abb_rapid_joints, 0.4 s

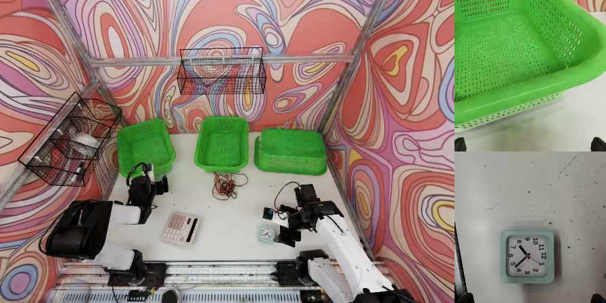R joints 6 51 32 -61 -27 -70, 139 -216 90, 12 48 -87, 98 -22 1, 85. L joints -3 88 20 44 -9 1, 376 313 83, 90 12 -42, 10 -99 -8, 91. Camera -122 -52 853, 65 3 -76, 0 -100 -3
T_ROB_R: MoveAbsJ [5.6,51.5,32.5,-61.3,-26.8,-69.9], vmax, fine, tool0;
T_ROB_R: g_MoveTo 85.2;
T_ROB_L: MoveAbsJ [-2.7,88.5,19.7,43.5,-9.4,1.2], vmax, fine, tool0;
T_ROB_L: g_MoveTo 90.6;

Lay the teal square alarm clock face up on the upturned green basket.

T_ROB_R: MoveAbsJ [5.4,51.3,32.4,-62.1,-27.2,-69.9], vmax, fine, tool0;
T_ROB_R: g_MoveTo 85.8;
